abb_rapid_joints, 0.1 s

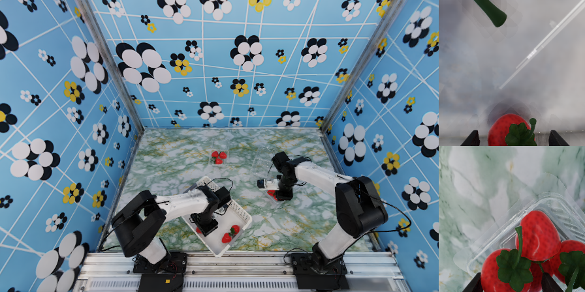R joints 21 97 60 -52 1 -60, 272 -204 51, 2 0 -100, 99 -16 2, 49. L joints -51 89 48 -56 0 -1, 129 147 35, -10 12 -99, -77 -64 0, 59. Camera -117 71 885, 63 1 -77, 0 -100 -1
T_ROB_R: MoveAbsJ [21.0,97.0,60.4,-52.2,0.5,-60.2], vmax, fine, tool0;
T_ROB_R: g_MoveTo 49.1;
T_ROB_L: MoveAbsJ [-50.9,89.4,47.6,-56.2,-0.2,-0.6], vmax, fine, tool0;
T_ROB_L: g_MoveTo 59.1;

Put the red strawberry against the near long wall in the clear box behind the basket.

T_ROB_R: MoveAbsJ [21.2,97.8,60.4,-51.8,0.1,-60.5], vmax, fine, tool0;
T_ROB_R: g_MoveTo 48.2;
T_ROB_L: MoveAbsJ [-50.5,90.8,46.5,-54.8,-0.4,-0.7], vmax, fine, tool0;
T_ROB_L: g_MoveTo 52.7;
